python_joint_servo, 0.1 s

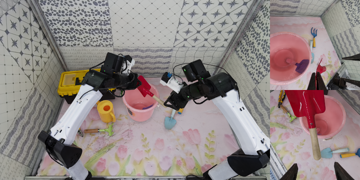R joints 26 90 113 -81 -14 -22, 294 -103 325, 32 46 -83, 81 -59 -2, 67. L joints -30 96 113 -58 22 -25, 363 36 354, 42 -67 -61, -37 -74 56, 4. Camera -108 56 889, 63 0 -78, 0 -100 0
right.servo_j([0.462, 1.573, 1.964, -1.422, -0.246, -0.390])
right.gripper.move(0.067)
left.servo_j([-0.531, 1.678, 1.978, -1.005, 0.375, -0.440])
left.gripper.move(0.004)

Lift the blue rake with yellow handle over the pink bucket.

right.servo_j([0.315, 1.593, 1.874, -1.384, -0.205, -0.219])
right.gripper.move(0.068)
left.servo_j([-0.676, 1.643, 2.063, -1.110, -0.166, -0.548])
left.gripper.move(0.000)
